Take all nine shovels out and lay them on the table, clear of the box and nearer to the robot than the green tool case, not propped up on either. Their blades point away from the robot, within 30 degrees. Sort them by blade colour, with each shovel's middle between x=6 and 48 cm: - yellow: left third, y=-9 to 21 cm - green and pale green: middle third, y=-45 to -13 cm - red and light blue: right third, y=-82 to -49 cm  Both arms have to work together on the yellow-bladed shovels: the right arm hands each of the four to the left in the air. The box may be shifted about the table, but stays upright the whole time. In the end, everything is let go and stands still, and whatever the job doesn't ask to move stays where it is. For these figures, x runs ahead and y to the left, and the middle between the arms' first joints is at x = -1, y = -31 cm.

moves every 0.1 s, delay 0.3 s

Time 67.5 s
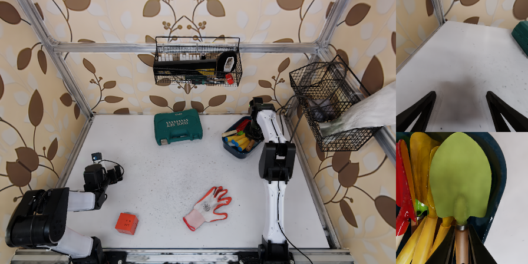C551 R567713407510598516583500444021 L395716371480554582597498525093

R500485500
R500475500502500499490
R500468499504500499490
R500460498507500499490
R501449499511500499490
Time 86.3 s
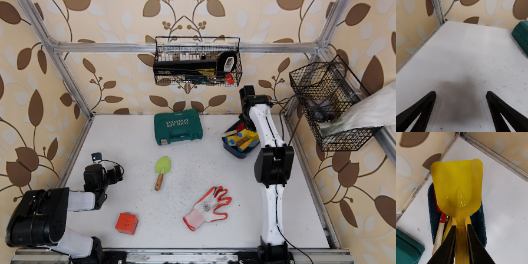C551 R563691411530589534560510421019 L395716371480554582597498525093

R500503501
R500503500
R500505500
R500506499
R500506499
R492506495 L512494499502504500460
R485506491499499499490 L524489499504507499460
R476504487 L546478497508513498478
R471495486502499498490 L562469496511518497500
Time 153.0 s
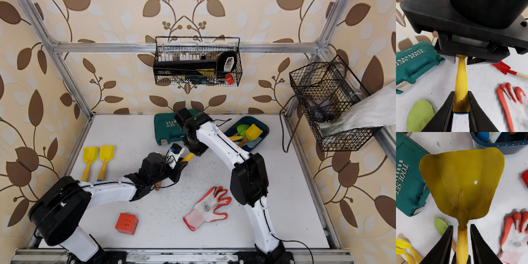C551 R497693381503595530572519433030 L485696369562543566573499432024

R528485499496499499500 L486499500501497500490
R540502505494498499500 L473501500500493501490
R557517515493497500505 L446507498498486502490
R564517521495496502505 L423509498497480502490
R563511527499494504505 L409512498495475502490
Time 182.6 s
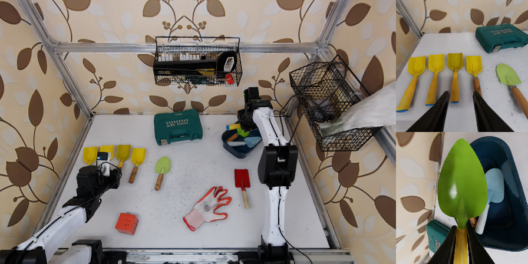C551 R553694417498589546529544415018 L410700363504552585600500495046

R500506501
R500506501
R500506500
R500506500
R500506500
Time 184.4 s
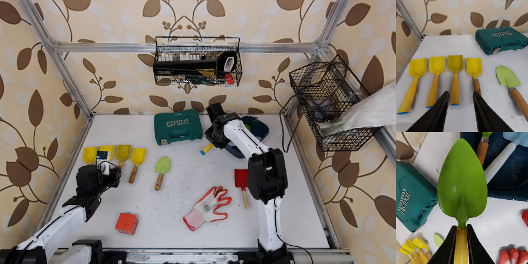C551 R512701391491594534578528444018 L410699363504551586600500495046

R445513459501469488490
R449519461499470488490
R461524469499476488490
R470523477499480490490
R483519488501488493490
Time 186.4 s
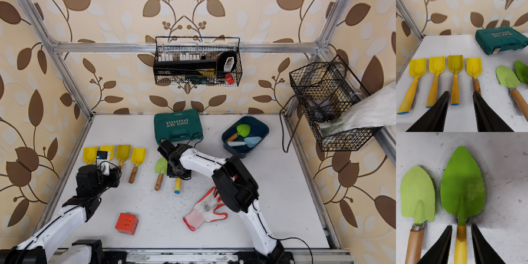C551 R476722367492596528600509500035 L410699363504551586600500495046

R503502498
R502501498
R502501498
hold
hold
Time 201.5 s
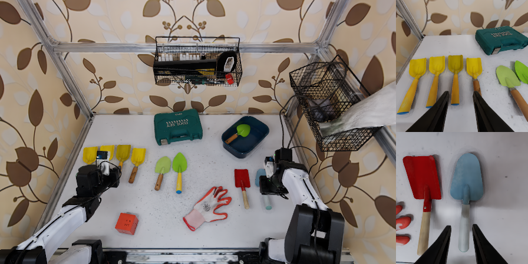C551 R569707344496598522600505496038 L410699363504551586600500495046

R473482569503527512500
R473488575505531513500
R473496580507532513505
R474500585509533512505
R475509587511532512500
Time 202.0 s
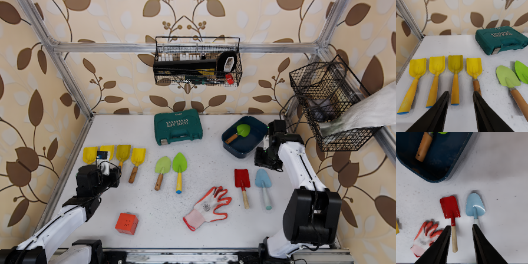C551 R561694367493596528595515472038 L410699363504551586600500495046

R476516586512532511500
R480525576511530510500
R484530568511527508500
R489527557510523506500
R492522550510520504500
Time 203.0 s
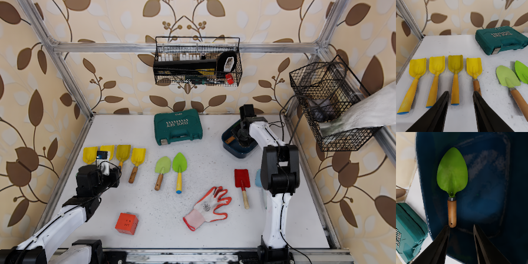C551 R548711409494590544561538430042 L410699363504551586600500495046

R498500514504502498500
R498501513504502498500
R498501513504501498500
R498501511503501498500
R500501507
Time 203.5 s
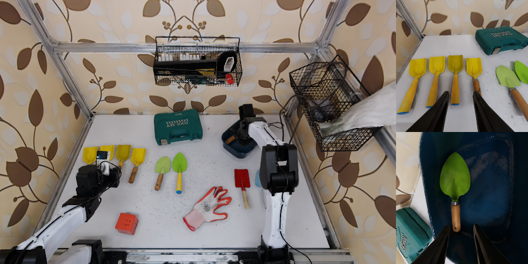C551 R548710411495589546558540429042 L410699363504551586600500495046

R501500504
hold
hold
hold
hold
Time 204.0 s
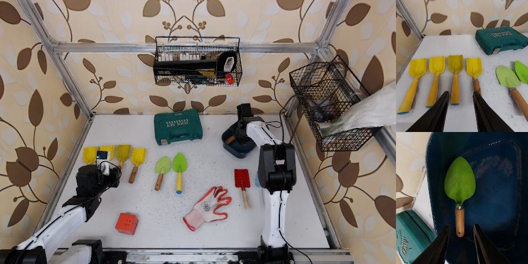C551 R548711414497587549558541430042 L410699363504551586600500495046

R501504502503499503492
R502507504506498505492
R502510505506498506495
R501510503504498506500
R501505507504499504500
R502508507503499503500
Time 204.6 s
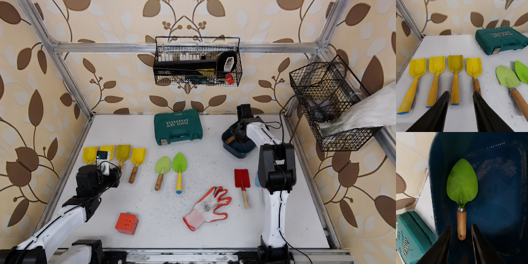C551 R547713415495585552558545432035 L410699363504551586600500495046

R502514505
R501518504
R501517503
R502512504
R502507506
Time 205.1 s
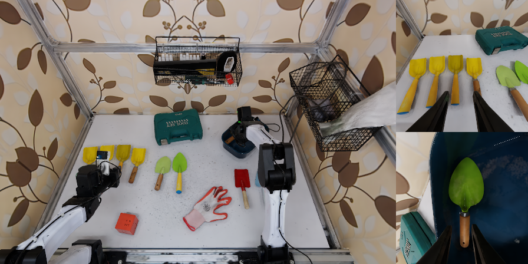C551 R547715418494583555557548434035 L410699363504551586600500495046

R501505507
R501505507
R501505506
R501504504
R502501503
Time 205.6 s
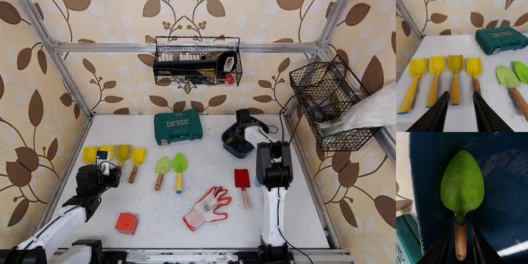C551 R546720419494584554557548433035 L410699363504551586600500495046

R502499502
R502499502
R502500501
hold
R502500501
R502500500
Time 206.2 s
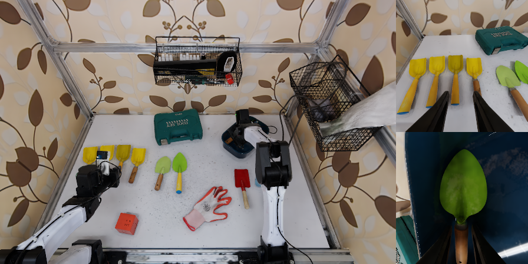C551 R546721420493584554557548433035 L410699363504551586600500495046

hold
hold
hold
hold
hold
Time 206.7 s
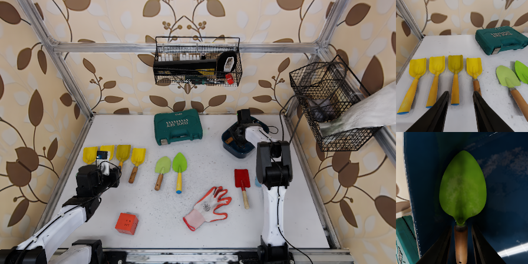C551 R547721420492583555556549433035 L410699363504551586600500495046

R500501500500500500465
R500501500500500500465
R500502500499500500480
R500502499499500500480
R500493499499500500480
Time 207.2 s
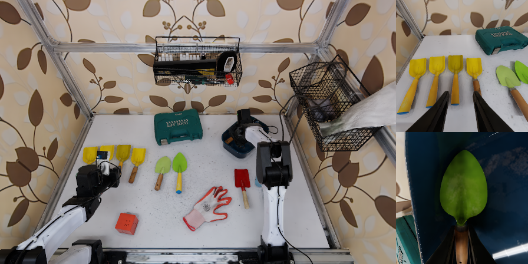C551 R547721421491583555556549434021 L410699363504551586600500495046

R500484499
R500472499
R500463499
R500452498
R500443497
R500438496
R500437495
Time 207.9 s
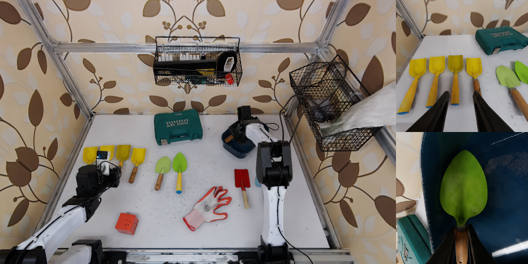C551 R547715421491584553557548433021 L410699363504551586600500495046

R500448492
R501458491
R501469490
R501475492
R500476494
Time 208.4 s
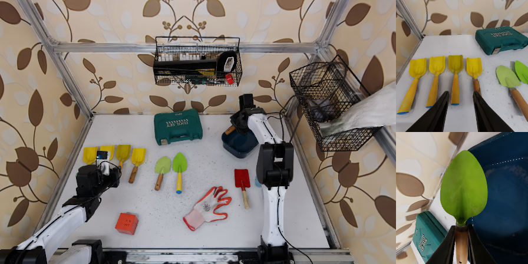C551 R547701422491584553557548433021 L410699363504551586600500495046

R500475496503500500490
R500475498504500500490
R500474499504500500490
R500476499505500500490
R500481500504500500490
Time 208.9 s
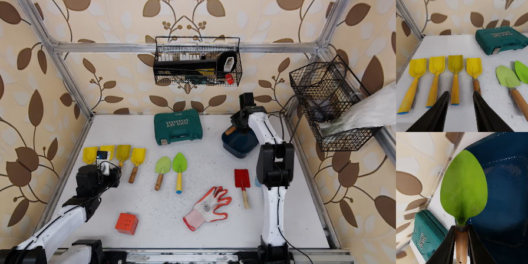C551 R547701421492586551557546432021 L410699363504551586600500495046

R500491500
R500503500
R500509500
R500509500
R500509500
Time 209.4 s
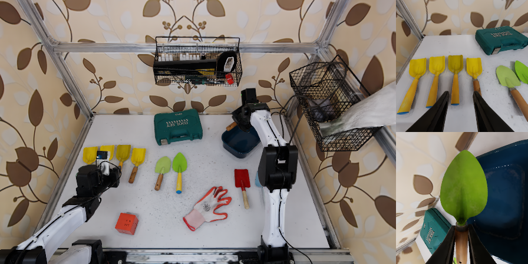C551 R547692421491583555556550434021 L410699363504551586600500495046

R499508500
R500508500
R500508500
R500508500
R499508500
R500508500
R500506500
R500504500
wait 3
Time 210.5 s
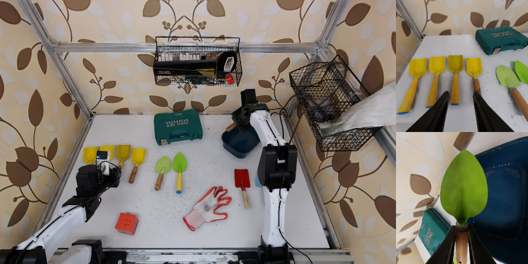C551 R547694421491584554557549434021 L410699363504551586600500495046

R489499489499495498490
R479497477498490496490
R461491457497482493490
R444474444499475492490
R435465438501470491490
R436468436501468490490
R442490434498468488490
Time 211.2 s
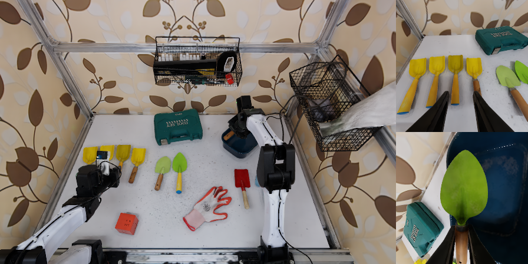C551 R538702410489589544568539438021 L410699363504551586600500495046

R447509432496468486490
R452521434495469486490
R454524439496470486490
R462518452499474489490
R468513462501476491490
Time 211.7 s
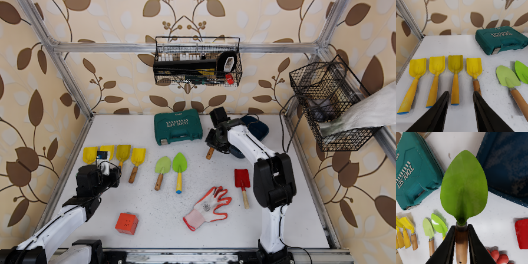C551 R509705381483594530594525476021 L410699363504551586600500495046

R480512478503485494490
R489514488504493497490
R496515496504498498490
R499516501504500499490
R498513503504500499490
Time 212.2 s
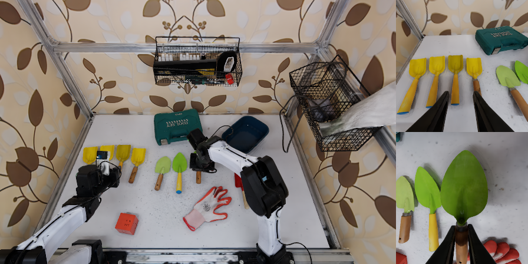C551 R498714367484596523599517499021 L410699363504551586600500495046

R498514503503500499490
R499509501
R499504501
hold
hold
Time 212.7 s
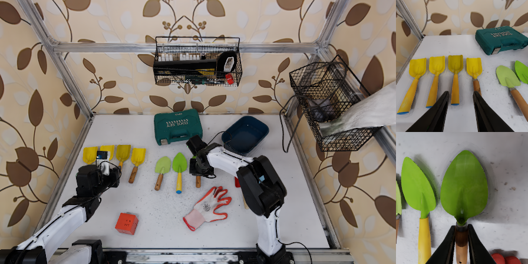C551 R498721367484596525599517499021 L410699363504551586600500495046

R501500498501500498518
R501500498500500498518
R501500498500500498516
R501500497
R501500498
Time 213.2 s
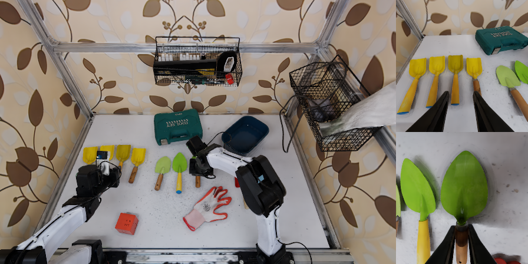C551 R498721368484595526599517500036 L410699363504551586600500495046

R501500498
R501500498
R501500498
hold
hold
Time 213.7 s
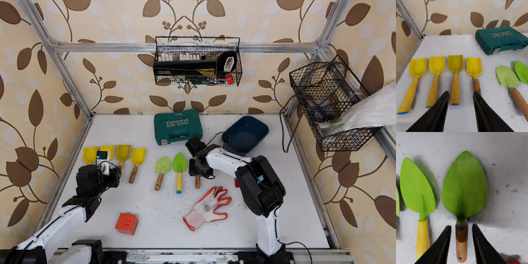C551 R498721367485595526599516500037 L410699363504551586600500495046

hold
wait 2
R500488499
R502478496
R502459496
R502439497
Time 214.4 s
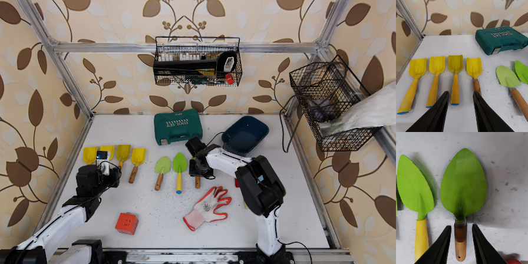C551 R499721367486596525599515500037 L410699363504551586600500495046

R507431489504500503512
R516434477503500502512
R523451467500500501514
R524466466499500499509
R521482471498501499508
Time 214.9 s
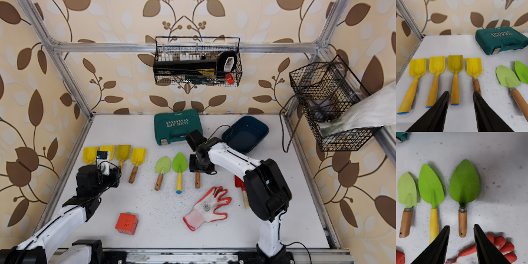C551 R501702363484595527599516501050 L410699363504551586600500495046

R516490478
R509494487
R505495493
R503496496
R503495497
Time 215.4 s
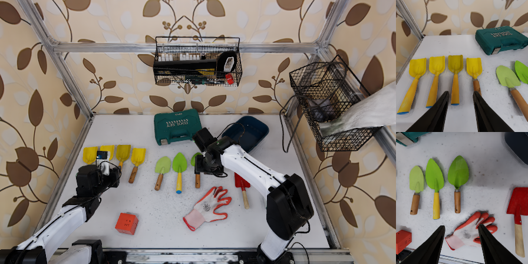C551 R506695355485595526599515500059 L410699363504551586600500495046

R502495497
R502495498
R501497499
hold
hold
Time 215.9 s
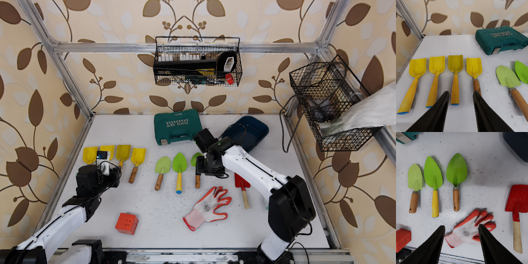C551 R507694354485595526599516500059 L410699363504551586600500495046

hold
hold
hold
hold
hold
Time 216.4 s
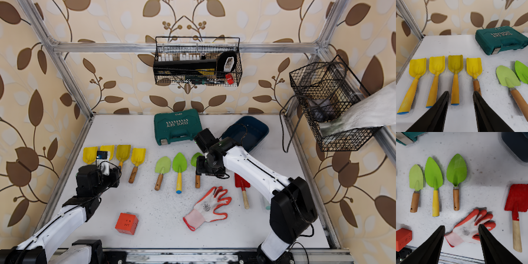C551 R507694354485595526599516500059 L410699363504551586600500495046

hold
hold
hold
hold
hold
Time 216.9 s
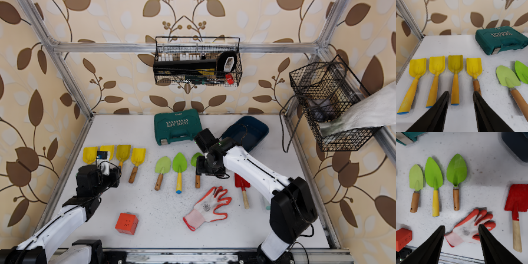C551 R507694354485595526599516500059 L410699363504551586600500495046

hold
hold
hold
hold
hold
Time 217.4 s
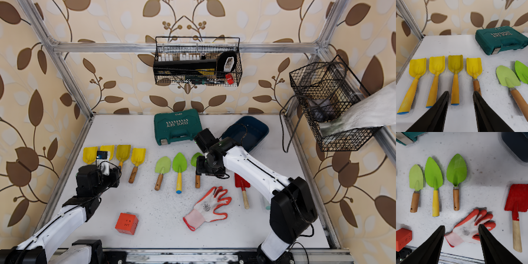C551 R507694354485595526599516500059 L410699363504551586600500495046

done
